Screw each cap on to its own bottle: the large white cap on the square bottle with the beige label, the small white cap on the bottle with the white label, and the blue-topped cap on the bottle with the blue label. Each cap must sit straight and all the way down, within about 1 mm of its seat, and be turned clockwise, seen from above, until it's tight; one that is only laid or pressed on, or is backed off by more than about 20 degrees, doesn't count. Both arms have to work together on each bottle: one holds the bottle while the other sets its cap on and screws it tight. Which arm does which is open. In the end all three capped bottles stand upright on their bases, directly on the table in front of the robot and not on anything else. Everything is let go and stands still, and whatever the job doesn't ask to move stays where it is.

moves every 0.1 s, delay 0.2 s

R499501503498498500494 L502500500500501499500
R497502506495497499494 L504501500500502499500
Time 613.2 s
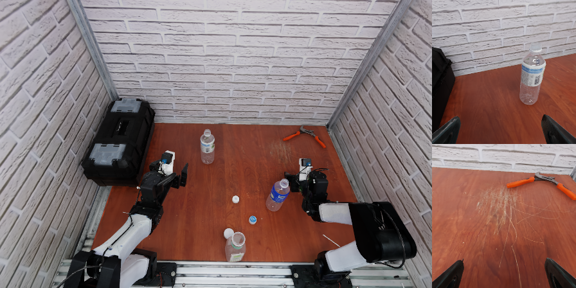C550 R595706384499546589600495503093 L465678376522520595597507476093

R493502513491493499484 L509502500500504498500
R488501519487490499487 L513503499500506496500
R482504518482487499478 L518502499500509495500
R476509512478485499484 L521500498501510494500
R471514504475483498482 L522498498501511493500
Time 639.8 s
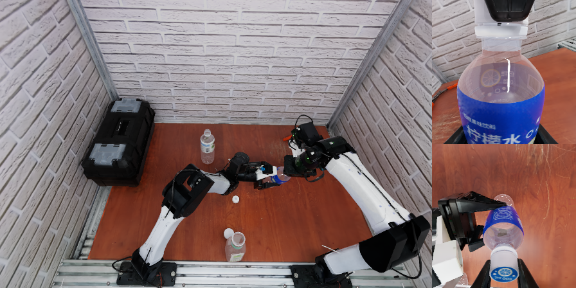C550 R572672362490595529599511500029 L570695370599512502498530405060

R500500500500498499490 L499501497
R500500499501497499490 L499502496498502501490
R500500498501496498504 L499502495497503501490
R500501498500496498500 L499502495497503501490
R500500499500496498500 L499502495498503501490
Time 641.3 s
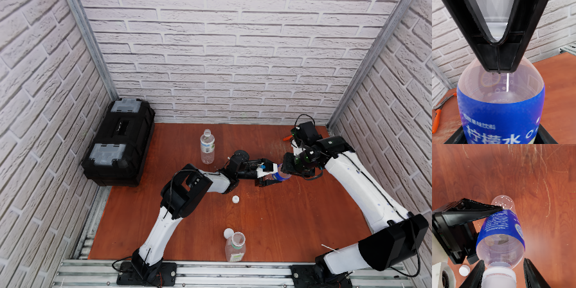C550 R572671363490595531598515487045 L570690370600509502499533406060

R493468469495475491500 L510511517475494495490
R486493471491464487500 L515517521470493493490
R478514475489456485500 L517517523470492490490
R483521479489462487500 L512513517480494492490
R488516483492470490500 L507509511489495493490
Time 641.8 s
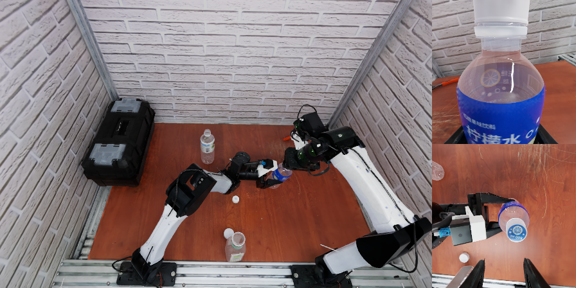C550 R568662360490595528599508510045 L574696373600507503502508400060

R495508484494479494500 L504503507496496495490
R497504485495484496500 L503504505499497497490
R499502485496488497500 L503504505500497498490
R499502485495491498500 L503504505501497498490
R499501485496492498500 L503504505501497499490
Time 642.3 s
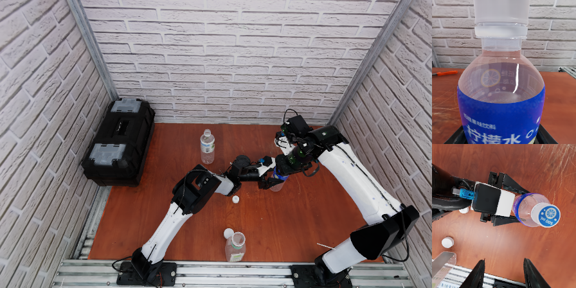C550 R565666360491597522595502530045 L575699374600504505505497400060

R499500486496493499500 L502504505501497499490
R499500486496493499500 L502504505501497499490
R499500487496495499500 L502504504
R499500490497496500500 L501504504
R500499493 L500504503
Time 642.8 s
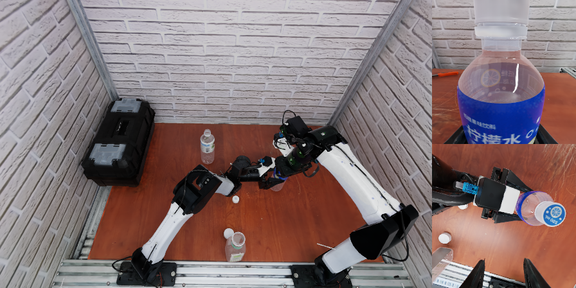C550 R565667358492598520594500535045 L575699375600502506506498400060

R500498497 L499503502
R500497498 L499503501
R500497500 L499503500
R500497500 L499503500
R500497501 L499503500
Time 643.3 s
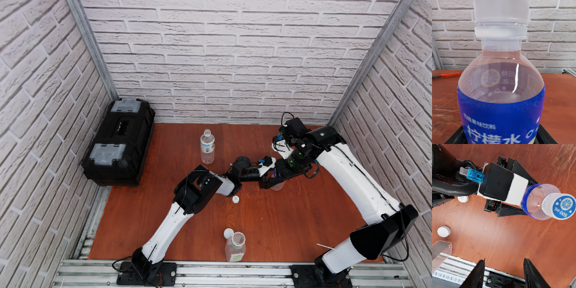C550 R565667356492598517593501538045 L576699375600501507507498400060

R500498501 L499503500
L500503500
L500503500
L500503500
L500503500
L500503500
L500503500
L500503500
L500503500499500501534
L500503500499500501534
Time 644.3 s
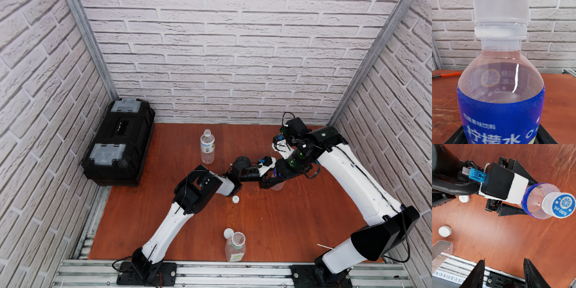C550 R565667356492598518593501538045 L576699375600501507507498400060

L500501499500501500522
L500495499
L500491499502501498500
L500491499502501498500
R499502500500497499500 L496490499502501498500
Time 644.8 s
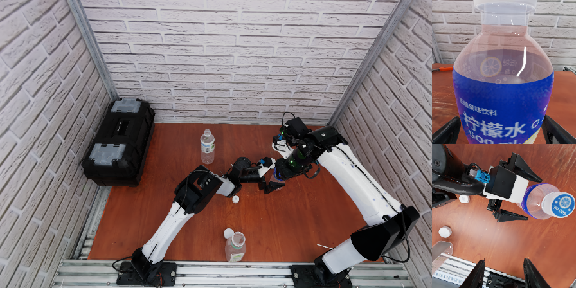C550 R564666356491598518593501537045 L575702376600504508508496400092

R497503500500493498500 L491490499502501498500
R493508499500485497500 L481489497502501498500
R488512498499478496500 L471487496
R484517497499470494500 L462479497503501497500
R481519497499465494500 L458465498505501495500
R476527498498457492500 L450459501505497494500
R472533498498450491500 L442461503503492495500
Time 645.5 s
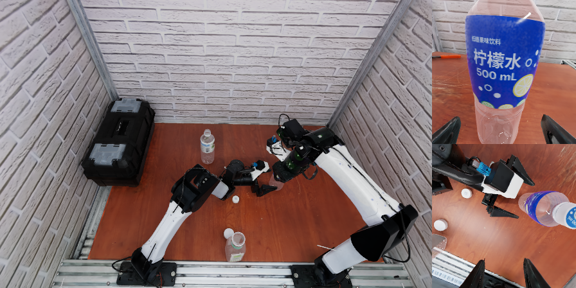C550 R561669355491598517582497558045 L565707375599508509509492401092

R466542499497442490500 L433469510501480496500
R463547499496438490500 L427475518500469497500
R462550501496437490500 L425477525503459498500
R461552501496439491500 L424477531505453498500
R463552501496443492500 L423475534508450499500
